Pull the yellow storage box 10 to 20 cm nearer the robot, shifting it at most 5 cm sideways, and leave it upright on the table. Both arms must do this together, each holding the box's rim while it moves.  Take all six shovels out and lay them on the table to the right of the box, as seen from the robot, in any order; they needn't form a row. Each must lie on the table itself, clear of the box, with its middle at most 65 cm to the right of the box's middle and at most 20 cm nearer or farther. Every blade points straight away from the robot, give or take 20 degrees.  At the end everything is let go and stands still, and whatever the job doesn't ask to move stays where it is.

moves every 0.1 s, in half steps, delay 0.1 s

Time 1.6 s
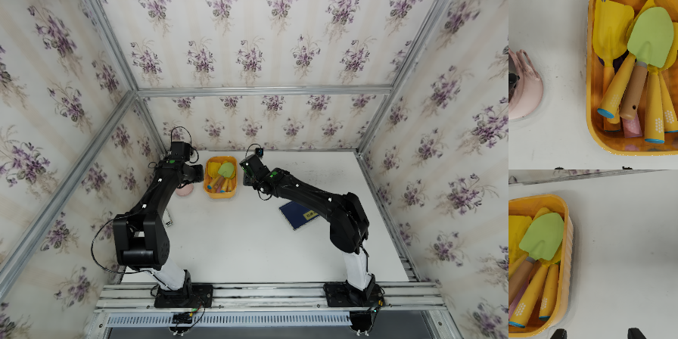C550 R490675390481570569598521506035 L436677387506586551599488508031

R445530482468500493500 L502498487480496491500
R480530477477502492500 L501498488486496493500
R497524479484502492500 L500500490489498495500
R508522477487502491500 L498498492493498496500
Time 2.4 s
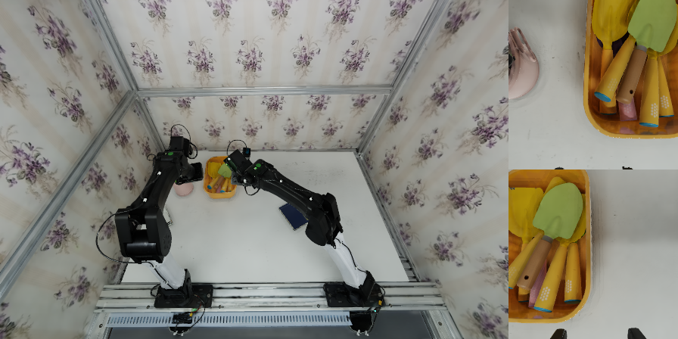C550 R484679389483578560598519503035 L436676385508590543598485511031

R495502497
hold
hold
hold
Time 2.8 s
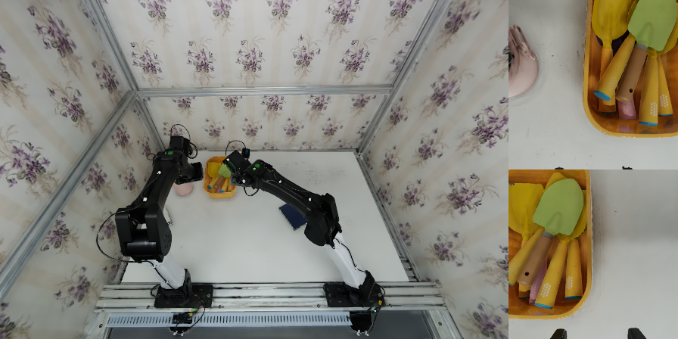C550 R483679388483579559598519503035 L436676385509590543598485511031

hold
hold
R493520517503500499500 L500522514
R488542533504502501500 L499544526
R479566553509502501500 L500572543503502499500
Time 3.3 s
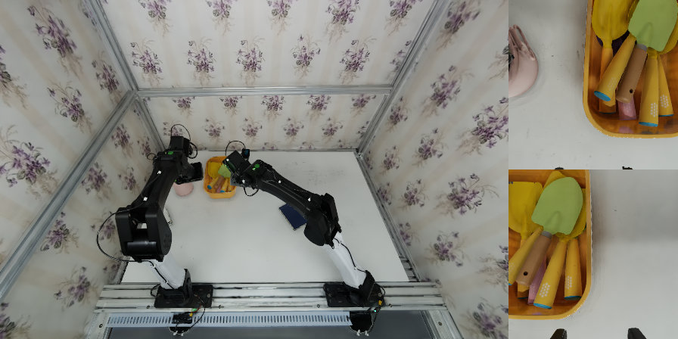C550 R482682389483579559598518503035 L436678386509590542598485511031

R474578567512502501500 L501592552
R472574573515502503500 L502594550503504499500
R478562579519502503500 L504586551504504501500
R485540572519504503500 L504566544507504500500
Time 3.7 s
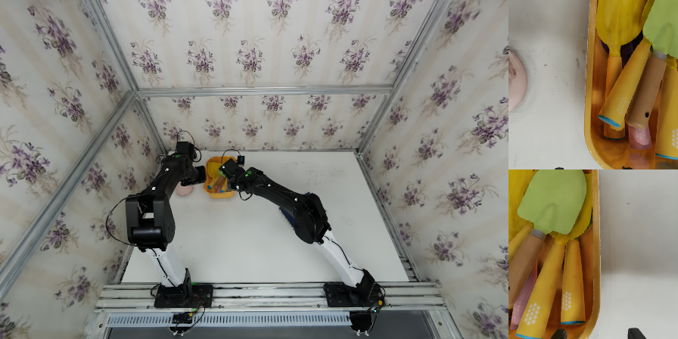C550 R477699395484579560598518503035 L436693393510591540598485512031

R491524564518504502500 L505554535509504501500
R491516552515502503500 L508548524506504502500
R494516544513502502500 L509548518506504502500
R499522540509502501500 L512550515
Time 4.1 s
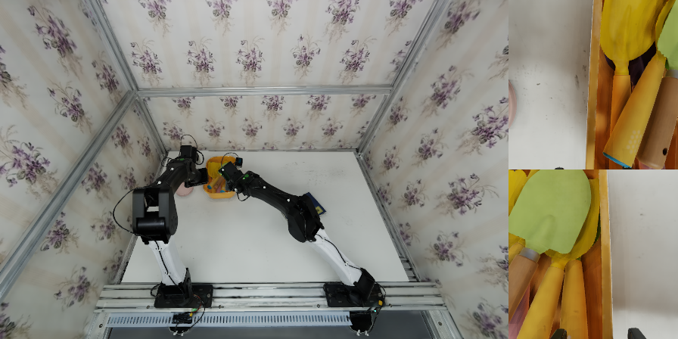C550 R474705401483576563598519504035 L436700397510590542598484511031

R501528537507502500500 L509550511
R508518532507502500500 L509536508
R509504526506502499500 L508522506
R510492521507502500500 L509512501
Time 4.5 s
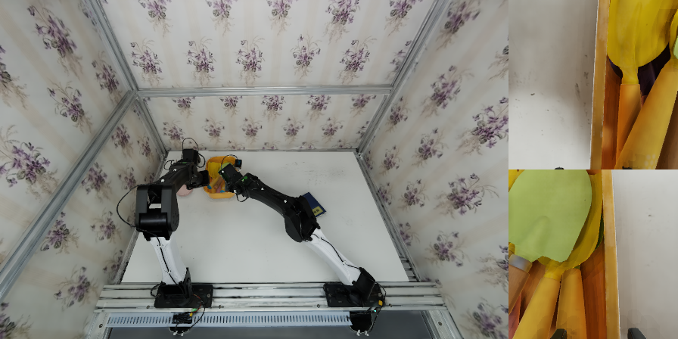C550 R473709403483575564598520504035 L436705399510590543598484511031

R509492518506502499500 L508512498
R512496515 L508512496
R512496515 L509514494
R512496515 L506510494
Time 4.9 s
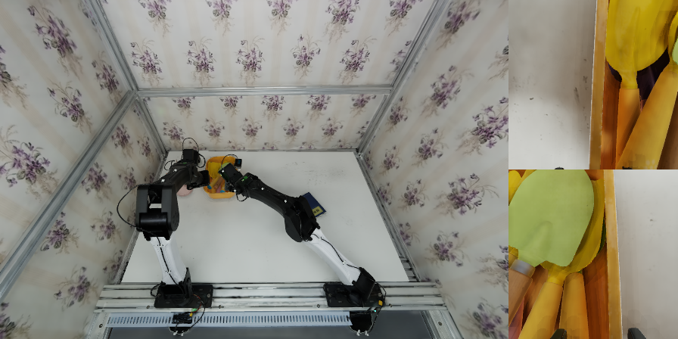C550 R473709404483575564598520504035 L436706399510590543598484511031

R508496513 L504506498
R504498508
hold
hold
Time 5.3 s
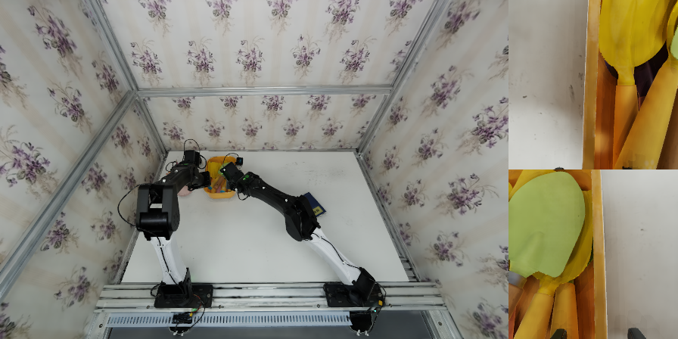C550 R474708406484574566598519503035 L437706399510590543598484510031

hold
R497502498
R498502496
hold
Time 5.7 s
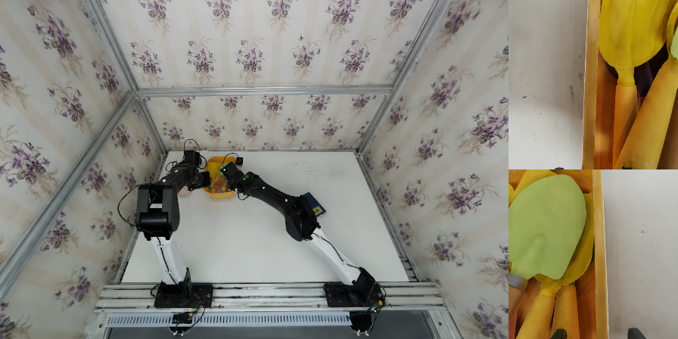C550 R474708406484573566598519503035 L437706399510590543598484510031

hold
hold
R499502497500500500465 L498500499500500500469
R501502498500500500465 L498500499500500500469
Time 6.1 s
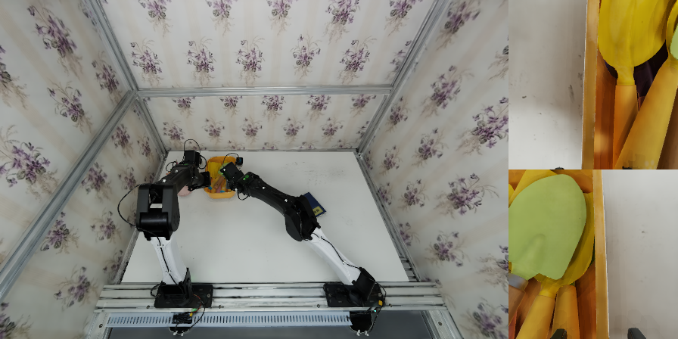C550 R474708406484573566598519503015 L437706399510590543598484510012

R501502498500500500486 L500498500500500500489
R498500499499498502494
R497500498499498502494
R497500498499498502494
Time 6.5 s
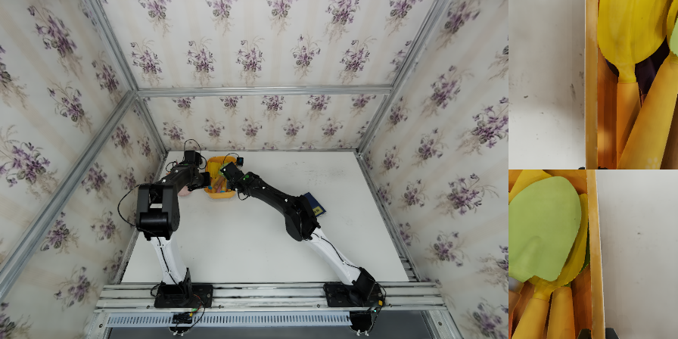C550 R475708407485573566598518503007 L437707398509590543599486508005

R497500498
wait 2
R497500498
R497500498
R497500498
R497500498
R497500498
R496500485 L497498491
R493500474 L497498479
R492498458 L495498461
R489498442 L494498445
R485498422 L488496429
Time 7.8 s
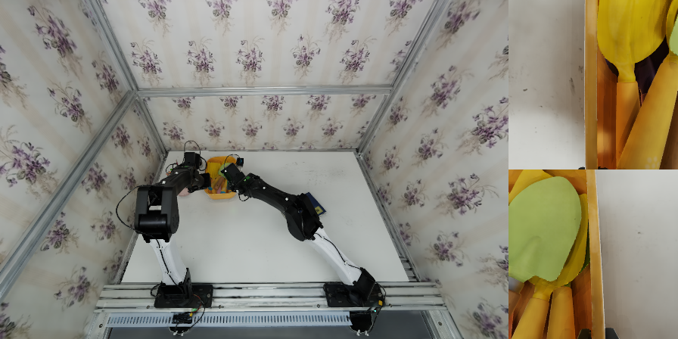C550 R475708404484572567598518505007 L437706395509589545598485509005

R482498413 L486496421
R479496406496504502494 L482496416
R478496403496504502494 L481494414
R478494401497506505494 L481494414
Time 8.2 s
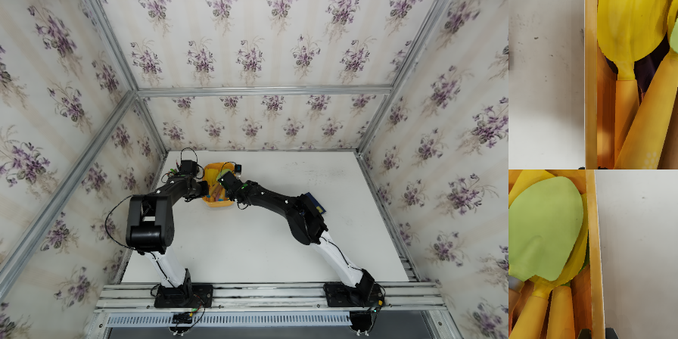C550 R473708392484573567599516506006 L436707382509590543598485511005

R479494402497506505494 L482494416
R480494404497506505494 L483492418500506500496
R481494407497506505494 L485492422500506500496
R483496414496506507494 L485494429500506500496
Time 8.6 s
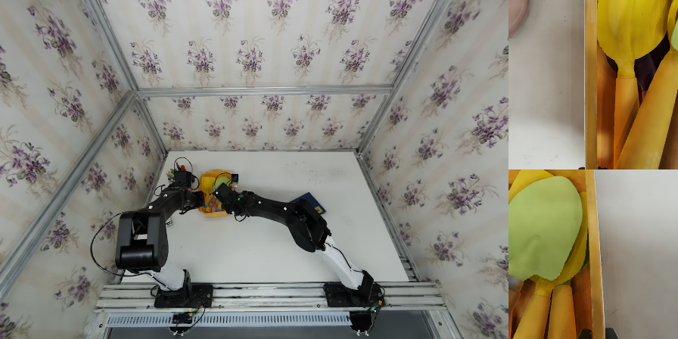C550 R470708379484573567599515506006 L433706369508590543598485512005

R486496418496506507494 L489492434502508501496
R488498429496506507494 L491494446502508501496
R489500437496506507494 L491494453502508501496
R493498454496506507494 L495494472502508501496
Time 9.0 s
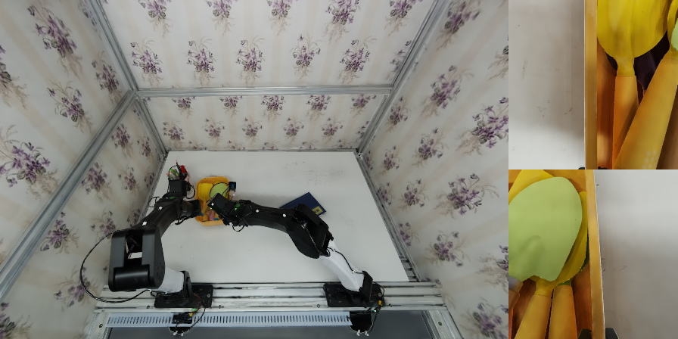C550 R469708371484572567599515507006 L431706360508590543598485513005

R495498468496506507494 L497494483503508499496
R495500475496506507494 L498494492501508498496
R497500476496506507494 L499494494501508498496
R497498476496506507527 L499494494501508498529
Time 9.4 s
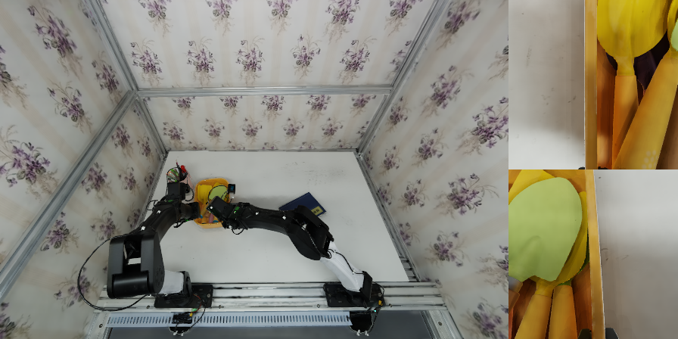C550 R469708369484572567599516506006 L431706359508590543598485512005

R496500478494506506527 L499494494501508498529
R497498479495504504521 L500494493502508501520
R497490491 L503496495501510506500
R502488501 L502500497500510507500
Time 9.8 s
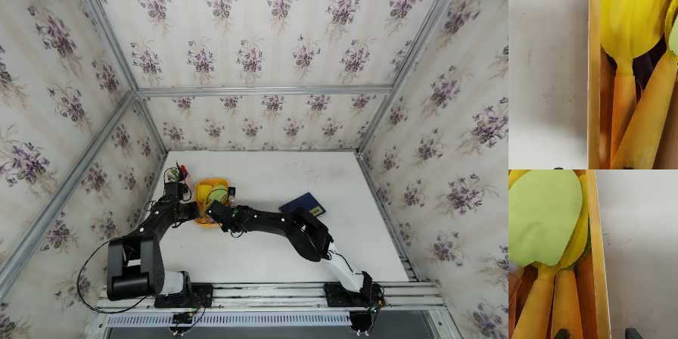C550 R468710366484573566598518503032 L431705359511589544598482512032

R504486505 L501506496498508506500
R505464503 L498492496498504503500
R509442501 L493478496
R515404496 L491452499
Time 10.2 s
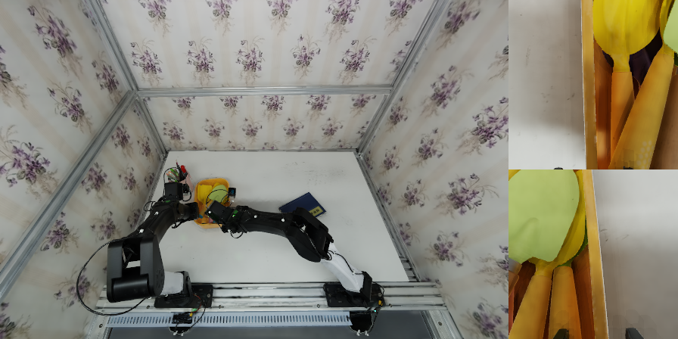C550 R469709365486574565599517503033 L431705357511590542598484509032

R518370495 L488426507
R540360498507500504500 L485406512
R565366500511500502500 L485402504
R612418506515502496527 L499410497499502502500
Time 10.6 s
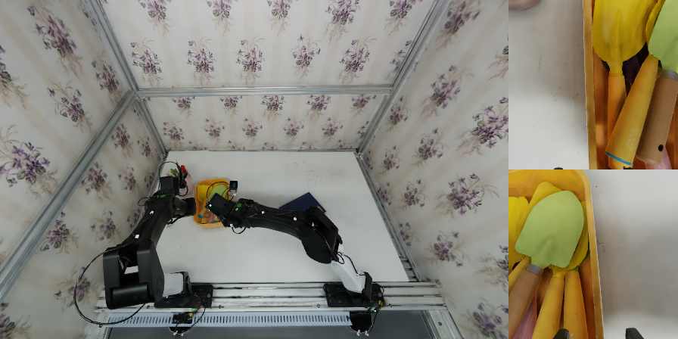C550 R473690363482572567598521503033 L429693359510589544598484509032

R650470517522504488527 L514420493493504503500
R668504529526508486515 L533440491489516509500
R659504540533506491500 L543458490485526514500
R644486544538506497500 L550478490483530518500
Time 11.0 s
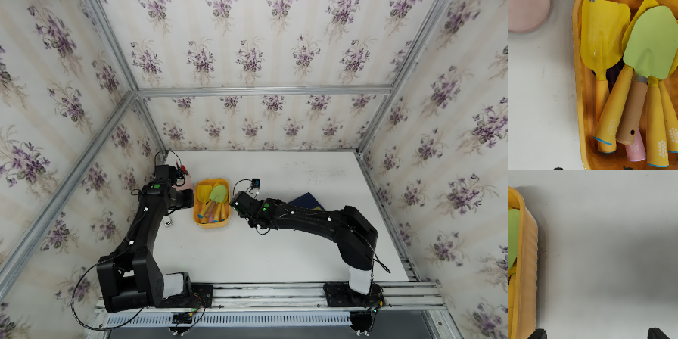C550 R501691363491570570599512501059 L434681359512590543599486501032

R638472545543504500500 L549494492481528521500
R637468547544504499500 L544502496482524519500
R638470545544502499500 L536500500485520519500
R640472544544502496500 L522498503490514515500
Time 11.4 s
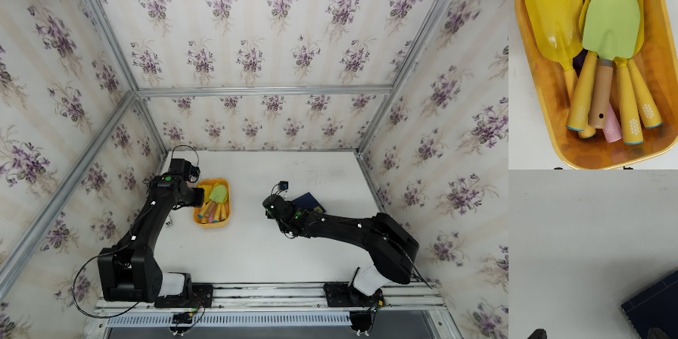C550 R527692366495560580599510499059 L443680358511594533599493485032

R639472541544500496500 L517496504493512514500
R636472539541498496500 L507498504495506511500
R631472538541496496500 L500498507497502508500
R630470537542494495500 L494498508498498506500
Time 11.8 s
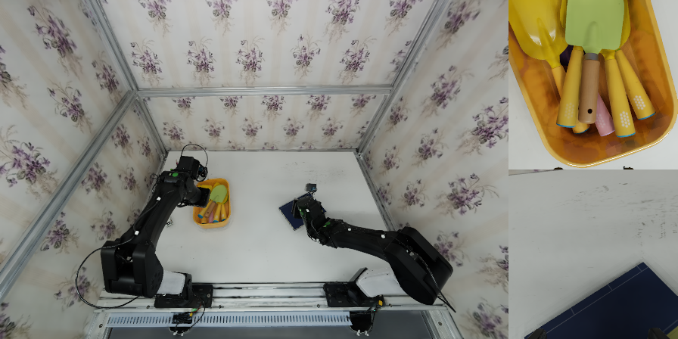C550 R555694370503549587599507493059 L445680357510595530598496480032

R626470535543492493500 L496496509
R609466532543488493500 L495496511
R592460531542486492500 L497496512
R560460529536482493500 L498498511
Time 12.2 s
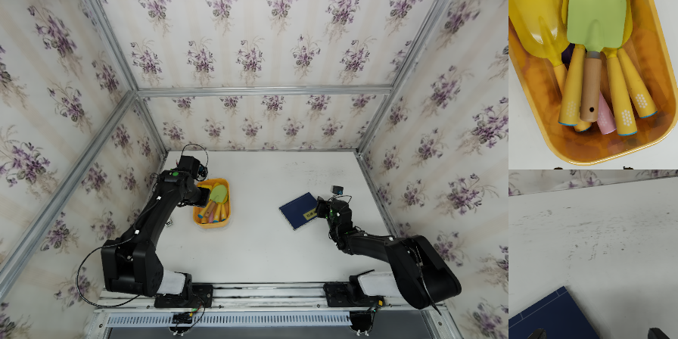C550 R580695373509537592599506488059 L445680358508595530598498480032

R540466522530482491500 L499500504
R510468517524482492500
R495474511519486493500
R488480507513490495500
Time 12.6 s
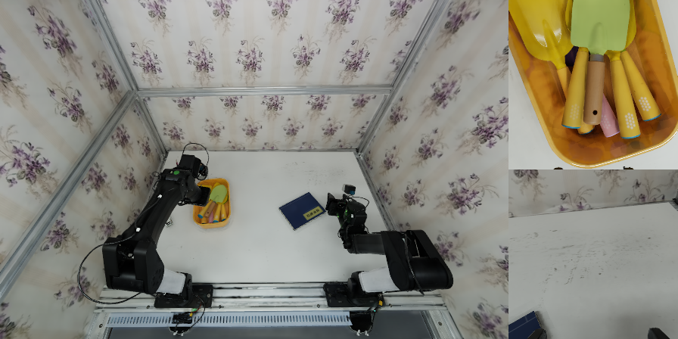C550 R586693375505528596600506493059 L445680359507595530598499480032

R493488503508492496500
R496494502506494494500
R497496501505496496500
R500498500505498496500
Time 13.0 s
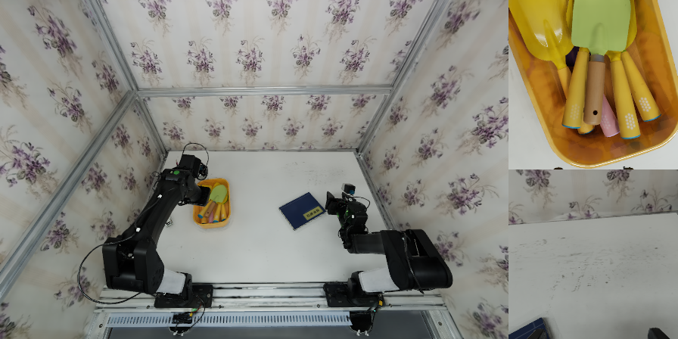C550 R585691376503525597600505496059 L445680359507595530598499481032

hold
hold
hold
hold
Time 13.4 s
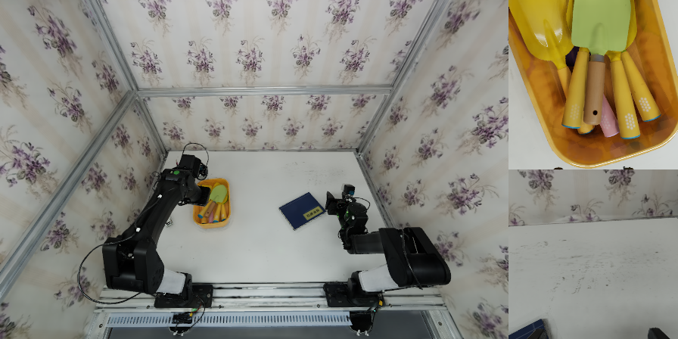C550 R585691376503523597600504496059 L445680359507595530598499481032

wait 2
R500504500
L510522517509506508500
L520544535515512517500
L530576556524518528500
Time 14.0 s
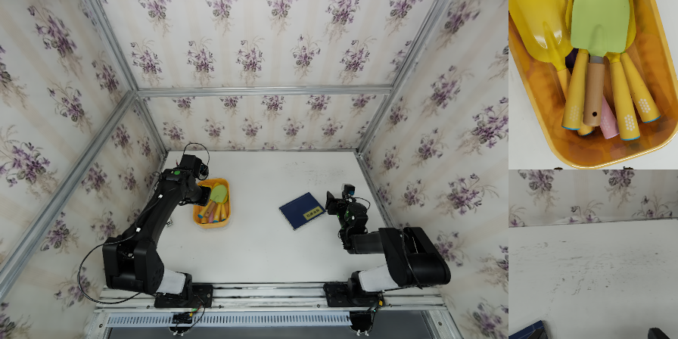C550 R585691376503523597600504496059 L447681360506595532597502478032

L530596573529520536500
L519592576533518534500
L507578575533514530500
L491562564531508518500
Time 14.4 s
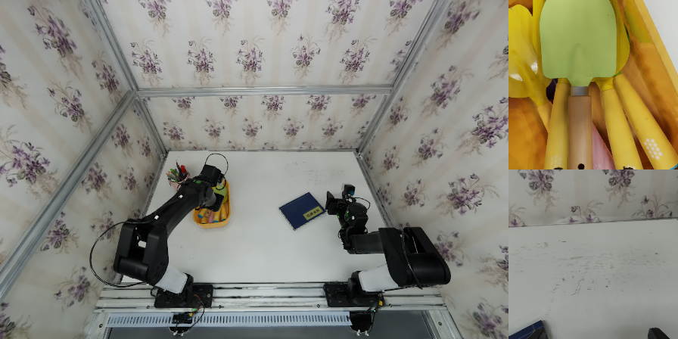C550 R585691376503523597600504496059 L452698366495592538593518467032

L484558552524504511500
L481550538517502507500
L481544528512500503500
L478538522511500502500
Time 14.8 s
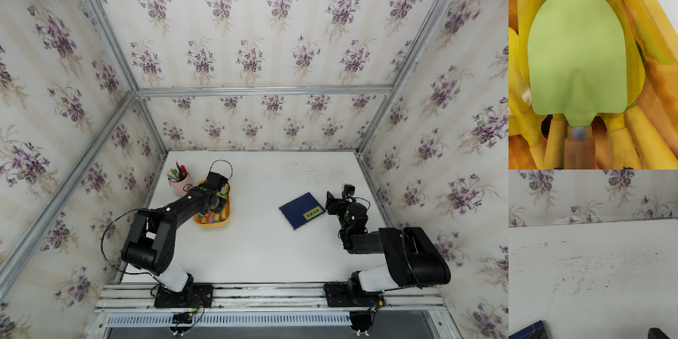C550 R585691376503524597600504496059 L451707371493589544591524467032

L479538517508500503500
L483528510508500503500
L487518508506500502500
L491512503
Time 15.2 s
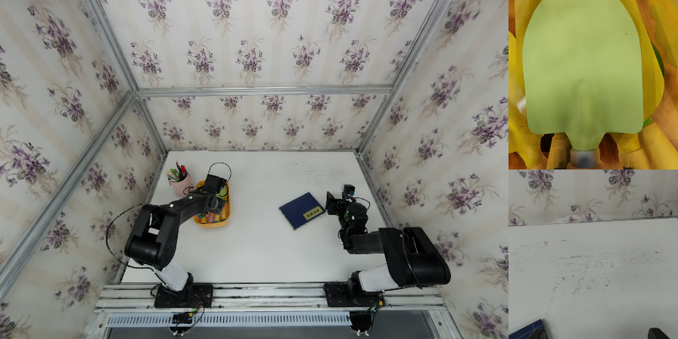C550 R585691375503524597600504496059 L450710373492588547591525468032

L492510502
L491510499501500503468
L489512498501500503468
L492512494499500502480
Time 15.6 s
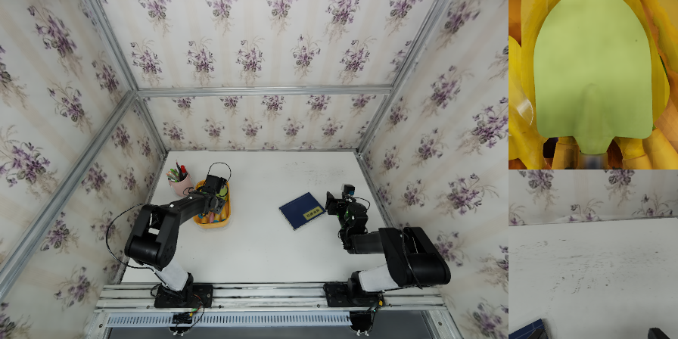C550 R585691375503524597600504496059 L450710374492587548591526468021

L492512494499500502480
L494510491496500502480
L494510491
L493510488494500501490
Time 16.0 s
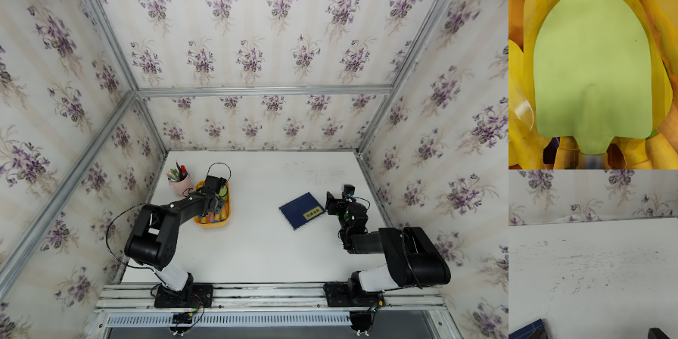C550 R585691375503524597600504496059 L450710374492586550591527468021

L493510488494500501490
L495510489494500501490
L495508489494498501490
L495508489494498501490
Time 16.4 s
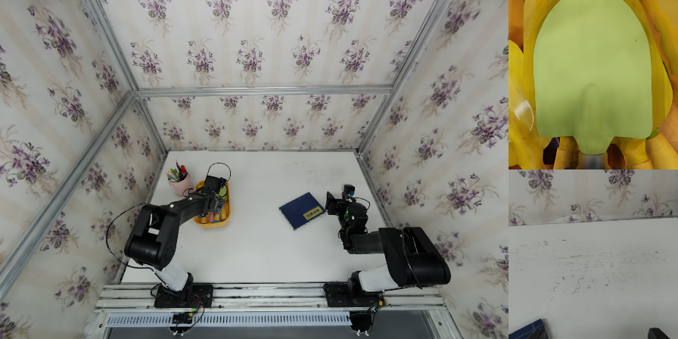C550 R585691375503524597600504496059 L450710374493586550591526468021

L493510488494498501490
L495508489494498501490
L493488488494500501490
L495468487494498501490
L495438487
L497410491
L510376507
L523348527509500497490
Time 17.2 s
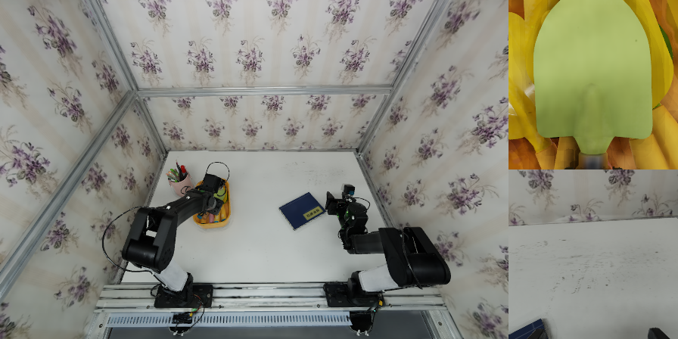C550 R585691375503524597600504496059 L447706370490591541591525466021

L559352566514490490490
L591372590510478485490
L616424607505470482490
L626472607499466480490
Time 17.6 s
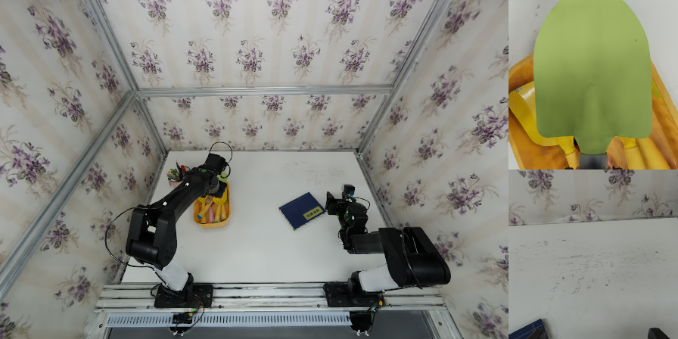C550 R585691375503524597600504496059 L458688384492589544594522472021

L617512598496462481490
L614524599500460478490
L600534587505462479490
L588542574506464480490
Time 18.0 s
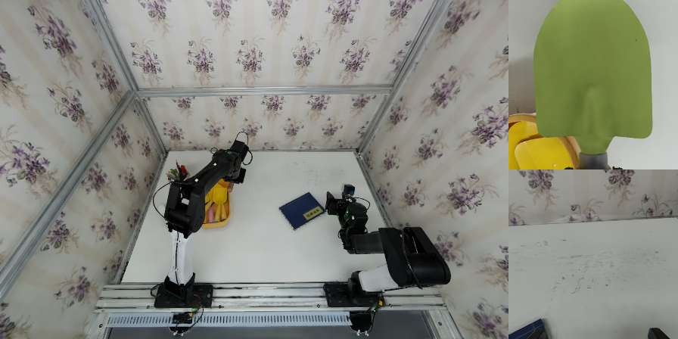C550 R585691375503524597600504496059 L475698400492593536598514487021

L565546551508474484490
L551550542511484488490
L540540530514492490490
L538532530518496491490
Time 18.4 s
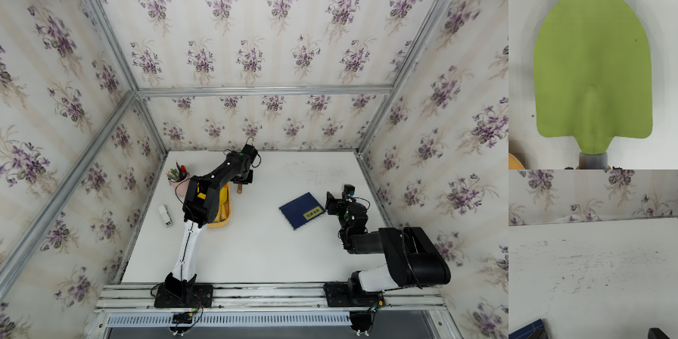C550 R585691375503524597600504496059 L480712404490595531599511497021

L535526526518498491490
L536520529518498491490
L534508525516500491490
L531504518512500493490
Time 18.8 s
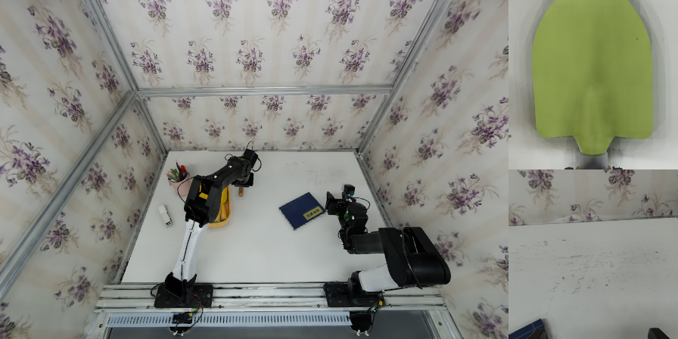C550 R585691375503524597600504496059 L481716406491593535600510499021

L528504512508502496490
L528504509506502494490
L529504507506502494514
L526504508506502494513
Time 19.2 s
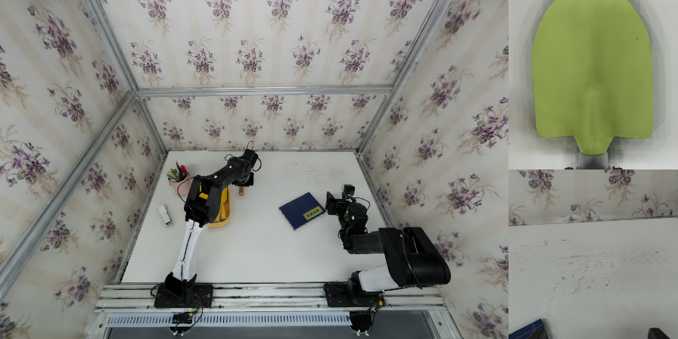C550 R585691375503524597600504496059 L481716406492593537600509499021

L525504505505502496512
L518496505
L513482509505500496500
L506480509505498496500
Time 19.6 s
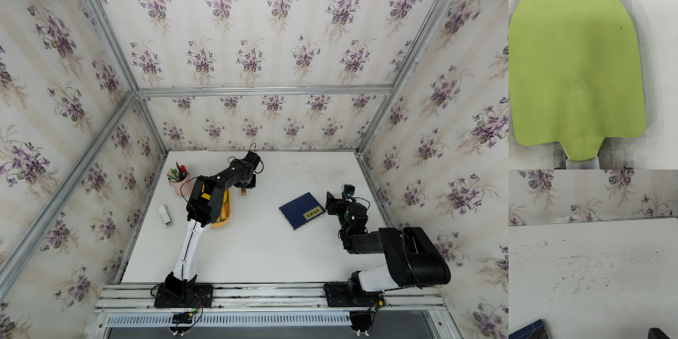C550 R585691376503524597600504496059 L484719406493593537600509498033

L503460509
L506438509
L507404507
L506384499
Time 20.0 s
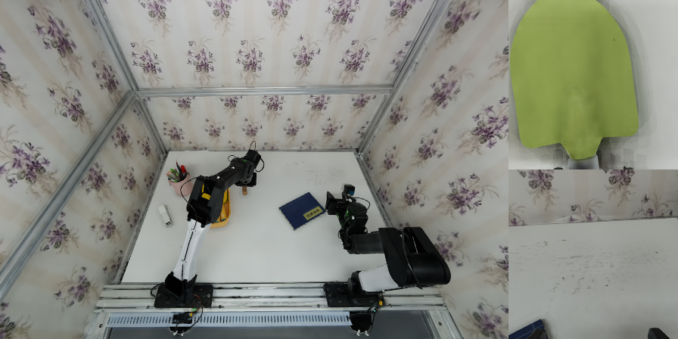C550 R585691376503524597600504496059 L485714408494592539600507499033

L493362474496502499500
L480350451491502499500
L451362409488502497500
L429368380491502496500
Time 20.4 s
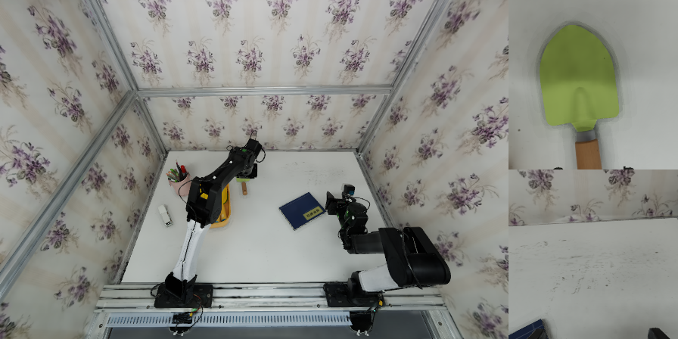C550 R585691376503524597600504496059 L485698405496593537600506498033

L410402357492504494500
L398432361494502494500
L398460368496504495500
L407472377499504494500
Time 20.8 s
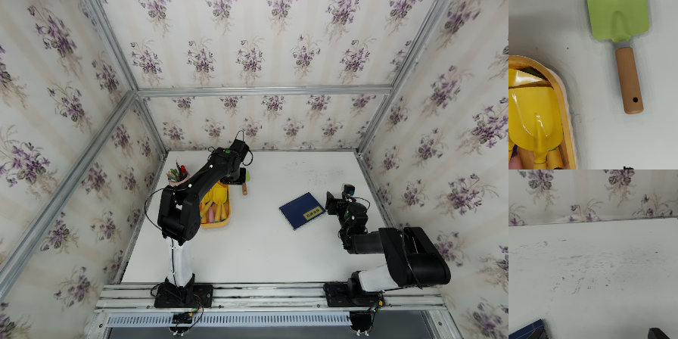C550 R585691376503524597600504496059 L470687381497595531600503499033

L423472392502506494500
L431470405504506493500
L446472430504506493500
L457480442502506497500
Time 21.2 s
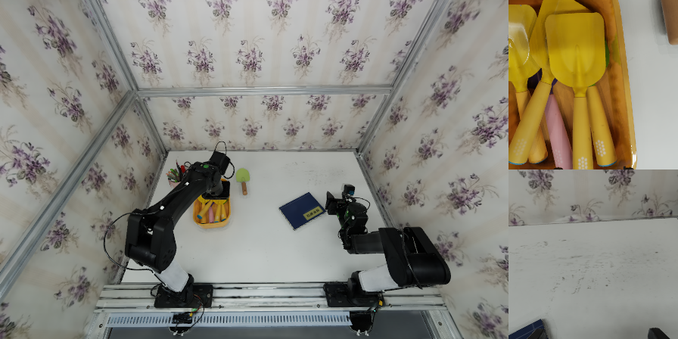C550 R585691376503524597600504496059 L458684364500595530600500499033

L476486467501506498500
L488492478500506500500
L491494484
L490494486
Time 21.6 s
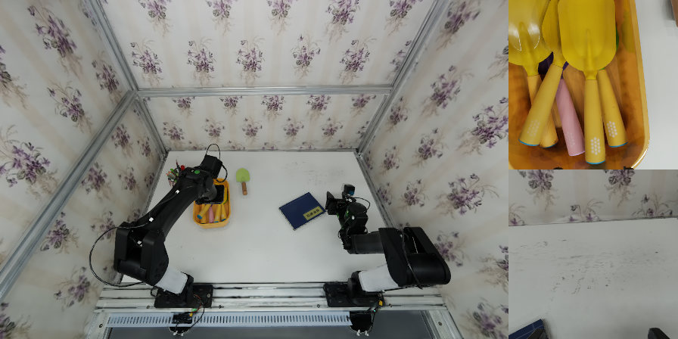C550 R585691376503524597600504496059 L456684362502595530600499498033

L491492489
L491490489
L492490490
L494494491
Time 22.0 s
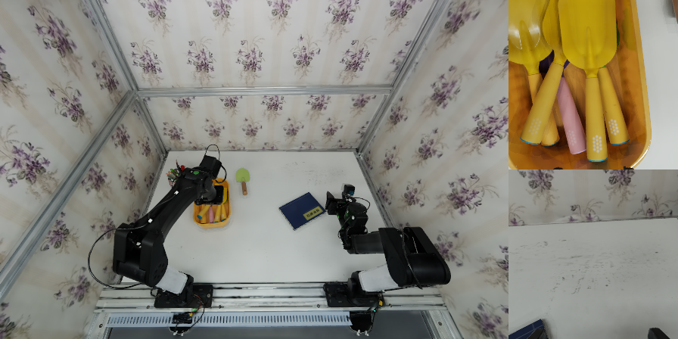C550 R585691376503524597600504496059 L455683361502595531600499496033

L497500493
L498502496
hold
hold
